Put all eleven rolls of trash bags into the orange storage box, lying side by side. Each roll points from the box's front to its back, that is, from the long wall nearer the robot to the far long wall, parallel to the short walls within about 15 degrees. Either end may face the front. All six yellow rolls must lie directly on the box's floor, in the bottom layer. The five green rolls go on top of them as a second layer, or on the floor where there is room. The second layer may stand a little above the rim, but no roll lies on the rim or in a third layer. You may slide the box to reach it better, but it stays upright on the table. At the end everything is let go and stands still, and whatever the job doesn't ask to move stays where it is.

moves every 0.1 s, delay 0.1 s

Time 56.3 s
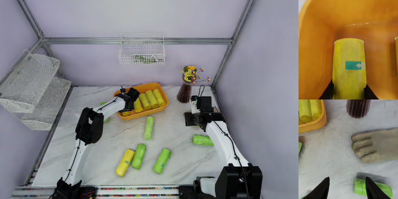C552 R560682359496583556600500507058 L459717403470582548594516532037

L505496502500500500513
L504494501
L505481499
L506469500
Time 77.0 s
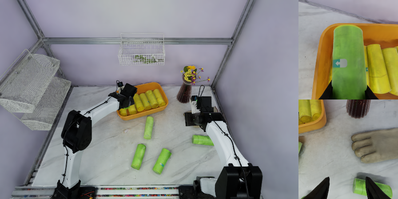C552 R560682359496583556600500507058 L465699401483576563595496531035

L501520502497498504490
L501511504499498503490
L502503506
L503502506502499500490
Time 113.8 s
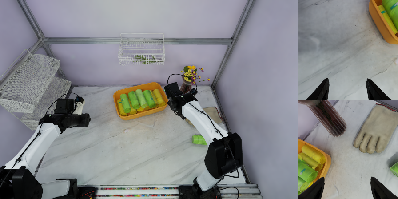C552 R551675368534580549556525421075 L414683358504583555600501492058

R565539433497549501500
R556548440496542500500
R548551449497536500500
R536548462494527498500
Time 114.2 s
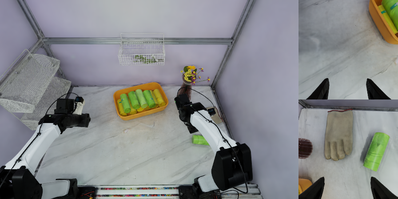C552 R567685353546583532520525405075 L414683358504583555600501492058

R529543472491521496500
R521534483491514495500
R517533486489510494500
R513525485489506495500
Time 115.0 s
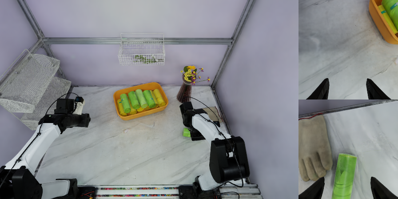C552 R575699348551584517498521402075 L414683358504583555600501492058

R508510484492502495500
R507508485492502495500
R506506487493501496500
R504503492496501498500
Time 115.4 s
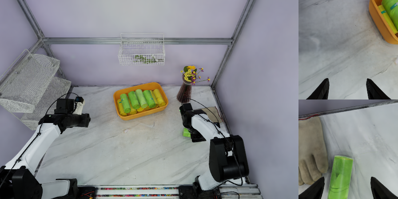C552 R576701346554583513498517401075 L414683358504583555600501492058

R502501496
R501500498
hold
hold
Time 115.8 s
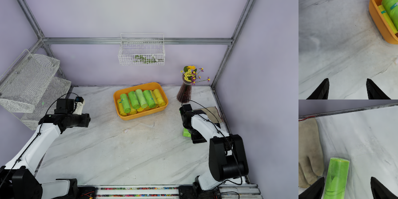C552 R577701344555583511497514401075 L414683358504583555600501492058

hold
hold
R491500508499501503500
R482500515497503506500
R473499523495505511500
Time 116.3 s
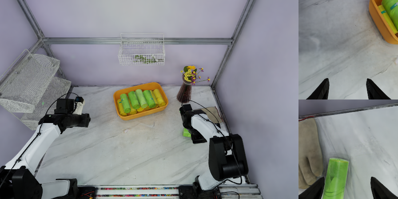C552 R577701344555583509496513401075 L414683358504583555600501492058

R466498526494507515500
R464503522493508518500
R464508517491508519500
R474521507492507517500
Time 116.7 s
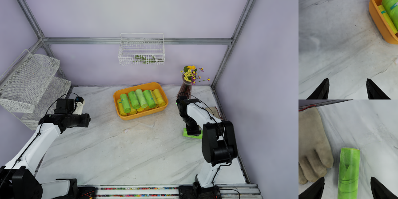C552 R571701354547588501488508401075 L414683358504583555600501492058

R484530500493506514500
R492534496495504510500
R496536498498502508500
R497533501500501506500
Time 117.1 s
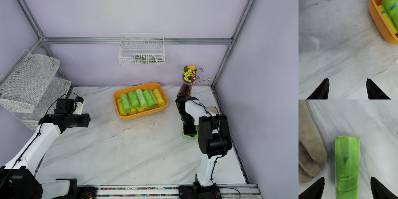C552 R568709354538592492482499402075 L414683358504583555600501492058

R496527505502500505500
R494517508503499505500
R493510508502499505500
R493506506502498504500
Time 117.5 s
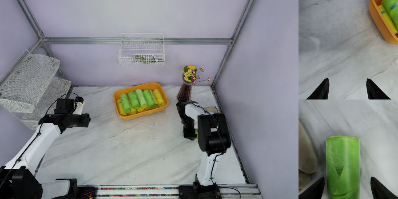C552 R568716353537593491481498402075 L414683358504583555600501492058

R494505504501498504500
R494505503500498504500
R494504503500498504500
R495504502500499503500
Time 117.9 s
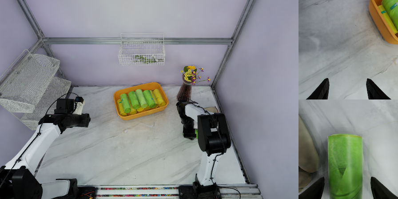C552 R568717354535593493481499402075 L414683358504583555600501492058

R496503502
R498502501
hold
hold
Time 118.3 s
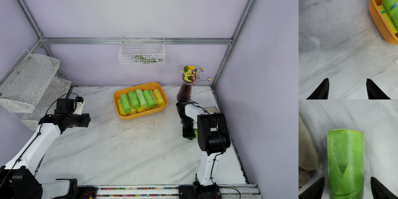C552 R567718355534594493482499402075 L414683358504583555600501492058

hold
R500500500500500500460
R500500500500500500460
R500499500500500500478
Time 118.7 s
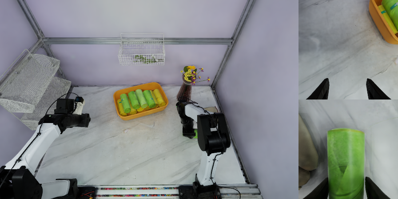C552 R567718355533594493482499402042 L414683358504583555600501492058

R500499500500500500493
R500484500500500500475
R500470500500500500475
R498444503501493499475
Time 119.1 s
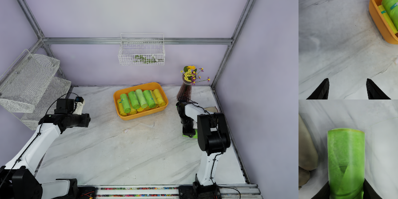C552 R567717355533594492482498402041 L414683358504583555600501492058

R497423506503486498490
R489416514506473497490
R483419520507462495490
R476439526506455492490
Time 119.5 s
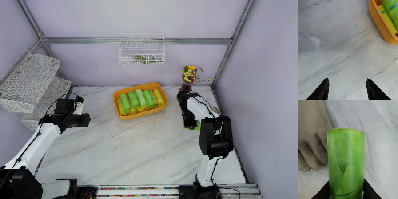C552 R564699360532595502496504400041 L414683358504583555600501492058

R474456531506452491490
R473469536508451491490
R472473543511450492490
R469475550514450493490
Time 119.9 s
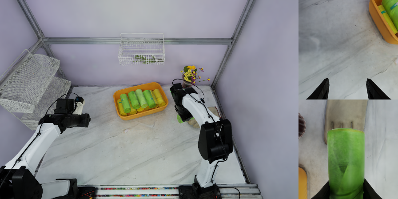C552 R555690368531593519542505409041 L414683358504583555600501492058

R466477554516449494490
R462479555516449495490
R459481556517448496490
R456484557516447497490
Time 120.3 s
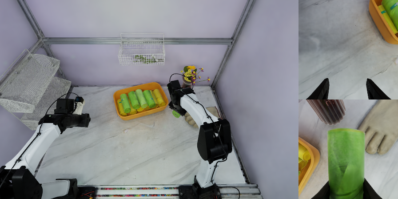C552 R547687379521590539579508439041 L414683358504583555600501492058

R453486559516447497490
R449485563516447498490
R447480566518448499490
R449476564518454500490
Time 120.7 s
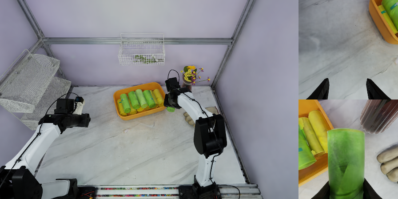C552 R533690395497587549599508492041 L414683358504583555600501492058

R453475558517460501490
R460484549512470501490
R465494541508478501490
R476509525502486501490
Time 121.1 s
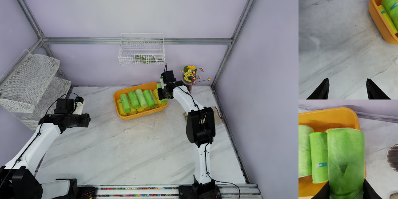C552 R523690409483583553597506522041 L414683358504583555600501492058

R485521513498492500490
R491521505497495500490
R492514506498497501490
R491505508502498503490
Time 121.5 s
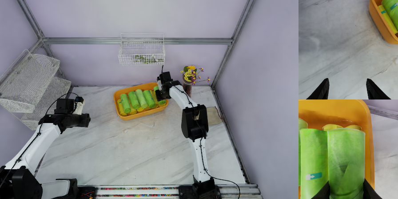C552 R521701411482587545596505528041 L414683358504583555600501492058

R491499510504498504490
R491494510505498504490
R491494510505498504490
R492494510505498504490
R491494510505498504490
R491494510505499504490
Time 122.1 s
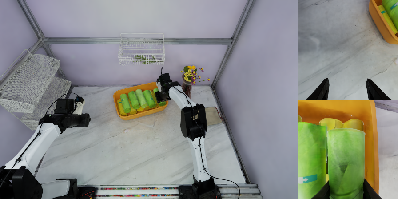C552 R520703411481588543596506529041 L414683358504583555600501492058

R493494509505499503490
R495495506504499502490
R497496504
R498498501
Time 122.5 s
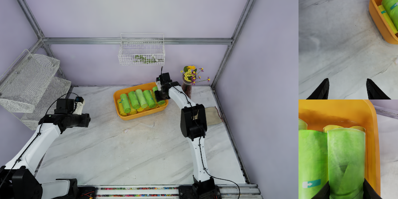C552 R519702413479586546595507530041 L414683358504583555600501492058

hold
hold
R500500498
R500500498
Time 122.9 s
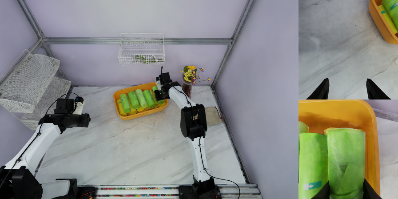C552 R519702414478585547595507530041 L414683358504583555600501492058

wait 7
R501500499499501500517
R501499499499501500517
R501498500500501500514
R501496500
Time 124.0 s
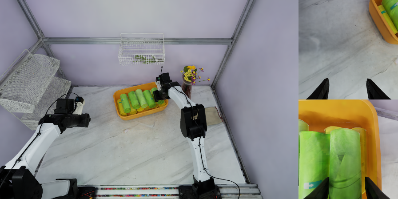C552 R519702413478586547595507531056 L414683358504583555600501492058

R502481501
R503466501
R506440495
R510424488
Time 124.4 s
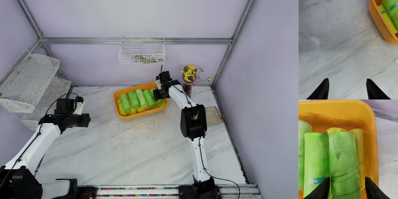C552 R519697414478586547595507531056 L414683358504583555600501492058

R518440458
R525455433497500499500
R528473417497500499500
R525475427
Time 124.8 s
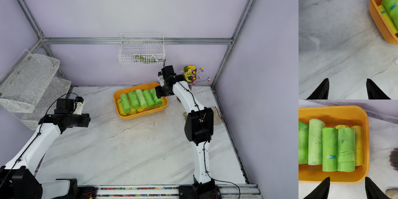C552 R522682400479588544595507531056 L414683358504583555600501492058

R520480446506501502500
R516486459506501502500
R512489473506501502500
R510491480505501501500
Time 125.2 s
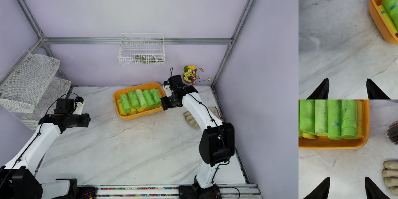C552 R529679376479588543595507531056 L414683358504583555600501492058

R507490492505501501500
R505490499504501501500
R504491504504501501500
R504492503504501501500
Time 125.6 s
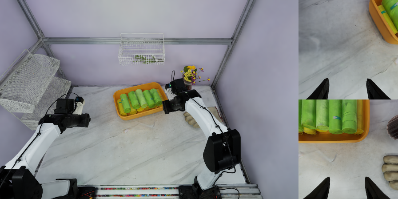C552 R530678374479587544595507531056 L414683358504583555600501492058

R504492503504501501500
R504493503503501501500
R503492503503501501500
R502494502
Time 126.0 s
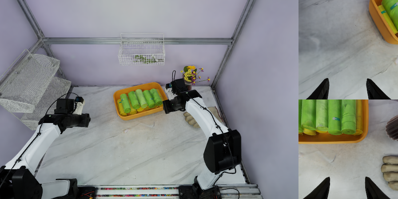C552 R530678374479587545595507531056 L414683358504583555600501492058

R500496501
R500498500
hold
hold
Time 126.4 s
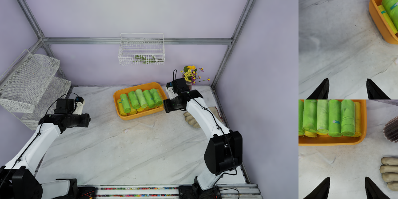C552 R531676374478585547595507531056 L414683358504583555600501492058

hold
hold
hold
hold
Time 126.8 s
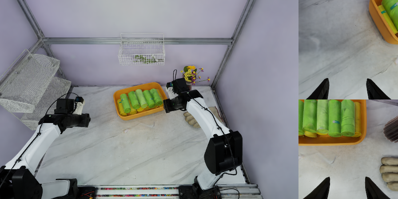C552 R531676374479585547595507531056 L414683358504583555600501492058

hold
hold
hold
hold
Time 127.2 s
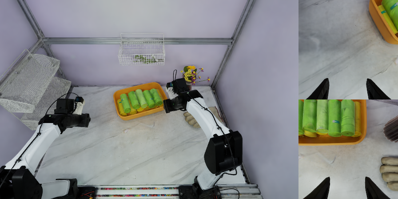C552 R531676374479586547595507531056 L414683358504583555600501492058

hold
hold
hold
hold
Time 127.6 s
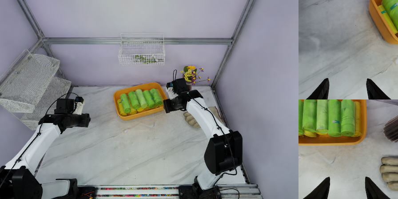C552 R531676374479586547595507531056 L414683358504583555600501492058

done
